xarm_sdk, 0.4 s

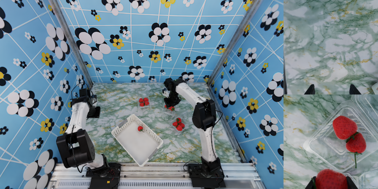R 406 -136 99, -2 1 -100, 39 -92 -2, 37. L 300 393 153, 25 8 -96, 4 -100 -7, 46. Camera -117 71 885, 63 1 -77, 0 -100 -1
right.set_servo_cartesian([405.9, -135.9, 99.4, -179.1, 1.2, 23.0])
right.set_gripper_position(340)
left.set_servo_cartesian([299.9, 393.1, 153.3, -175.8, -14.7, 1.5])
left.set_gripper_position(418)

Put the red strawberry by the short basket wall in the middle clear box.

right.set_servo_cartesian([414.9, -140.3, 103.0, -179.9, -0.3, 23.6])
right.set_gripper_position(306)
left.set_servo_cartesian([299.9, 393.1, 153.3, -175.7, -14.6, 1.4])
left.set_gripper_position(417)
